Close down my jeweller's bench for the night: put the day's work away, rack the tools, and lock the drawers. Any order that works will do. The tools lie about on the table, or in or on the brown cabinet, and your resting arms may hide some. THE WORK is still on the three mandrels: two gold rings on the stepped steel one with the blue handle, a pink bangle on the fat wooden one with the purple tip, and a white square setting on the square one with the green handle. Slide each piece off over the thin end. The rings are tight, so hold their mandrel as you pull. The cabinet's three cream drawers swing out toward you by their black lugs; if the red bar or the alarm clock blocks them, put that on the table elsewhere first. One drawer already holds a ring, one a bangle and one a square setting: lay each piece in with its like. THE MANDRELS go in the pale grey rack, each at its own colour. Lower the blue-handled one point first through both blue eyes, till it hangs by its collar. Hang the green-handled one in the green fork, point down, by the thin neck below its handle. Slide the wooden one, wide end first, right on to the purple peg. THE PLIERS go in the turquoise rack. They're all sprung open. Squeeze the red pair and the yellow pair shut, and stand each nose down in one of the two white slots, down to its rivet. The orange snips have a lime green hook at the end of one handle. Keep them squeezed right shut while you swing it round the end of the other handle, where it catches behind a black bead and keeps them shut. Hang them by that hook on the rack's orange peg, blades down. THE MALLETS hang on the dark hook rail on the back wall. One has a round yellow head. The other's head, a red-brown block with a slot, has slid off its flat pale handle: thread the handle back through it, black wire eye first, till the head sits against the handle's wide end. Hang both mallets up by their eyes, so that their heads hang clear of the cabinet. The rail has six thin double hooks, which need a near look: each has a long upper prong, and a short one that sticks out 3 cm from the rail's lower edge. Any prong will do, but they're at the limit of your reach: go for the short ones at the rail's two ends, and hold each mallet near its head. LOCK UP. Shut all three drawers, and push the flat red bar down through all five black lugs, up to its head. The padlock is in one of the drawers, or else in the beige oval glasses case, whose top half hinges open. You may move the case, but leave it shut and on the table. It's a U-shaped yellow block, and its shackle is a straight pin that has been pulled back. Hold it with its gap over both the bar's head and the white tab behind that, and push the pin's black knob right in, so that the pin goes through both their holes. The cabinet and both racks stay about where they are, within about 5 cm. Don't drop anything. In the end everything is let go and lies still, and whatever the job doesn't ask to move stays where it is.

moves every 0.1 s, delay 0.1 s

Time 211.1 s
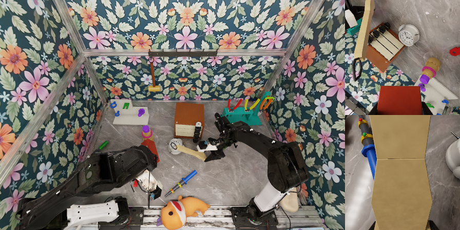C550 R539701344439577481472502596045 L479650319535574558422557475038

L512484501503502491490
L509489501502501494490
L505494500501501496490
L503497499
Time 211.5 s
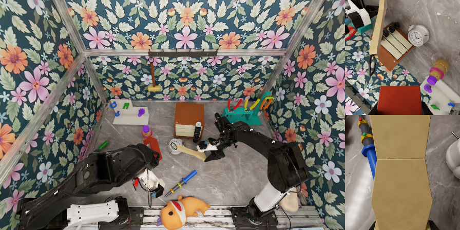C550 R539701344439577481471502596045 L482646320540570559425562477038

hold
hold
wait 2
L509496505
L517492510499500500490
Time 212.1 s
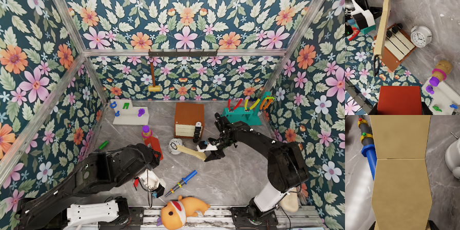C550 R539701344439577481471501596045 L483646319542569559426563478038

L519491511
L520495512499501500490
L516497510
L512495509500501499490
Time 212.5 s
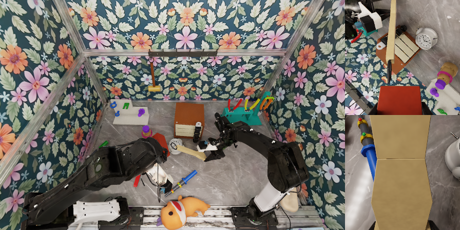C550 R539701344439577481471501596045 L490645323541571557425562477038

L511494508
L507497506
L506501504
L505504504
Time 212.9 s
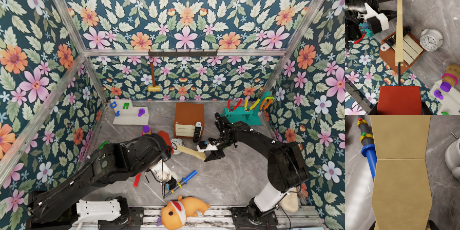C550 R539701344439577481471501596045 L493643324542570557426563478038

L505506504
L506509504
L506512503
L504512503
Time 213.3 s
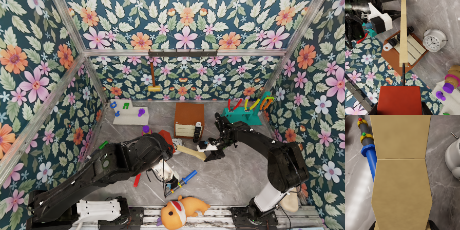C550 R539701344439577481471501596045 L495643325544569558427564478038

L502509503
L502507502
L501508501
L500508501
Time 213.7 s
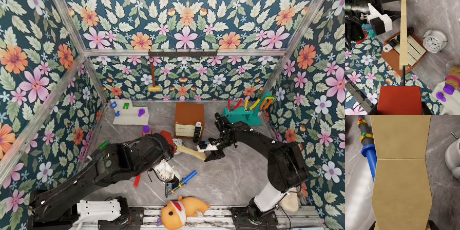C550 R539701344439577481471501596045 L495644325544569558427564478038

L500508501
L500506501
L500504501
L500502501
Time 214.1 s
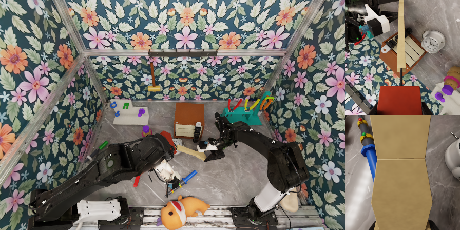C550 R539701344439577481471501596045 L495645325543570557426563478038

hold
hold
hold
L503504501
L506508502
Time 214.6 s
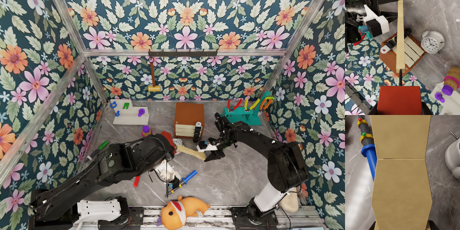C550 R539701344439577481471501596045 L495646325542570557426563478038

L509511503
L510510503
L508505502
L508503502501500497490
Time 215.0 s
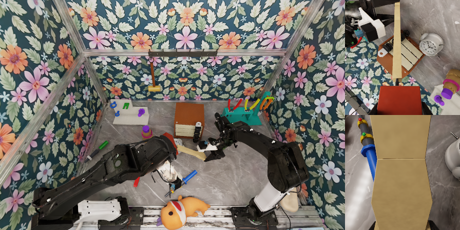C550 R539701344439577481471501596045 L498650326541571556424562477038

L507503502501500497490
L507504502
L507503502
L507502501
